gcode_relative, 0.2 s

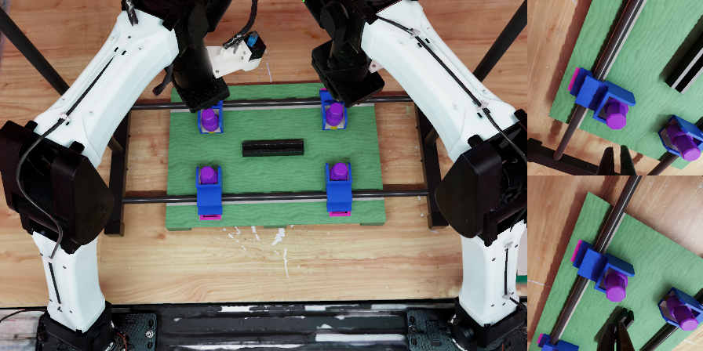R 368 -104 140, 4 0 -100, -88 -48 -3, 4. L 368 120 131, 2 -3 -100, -87 -49 -1, 3. Camera -7 3 846, 32 3 -95, -1 -100 -3

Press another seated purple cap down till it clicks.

T1 G91 G1 X-2.1 Y-1.1 Z-14.6 A-0.2 B0.6 C0.1 S2.7
T2 G91 G1 X0.0 Y0.0 Z0.0 A0.0 B0.0 C0.0 S3.4
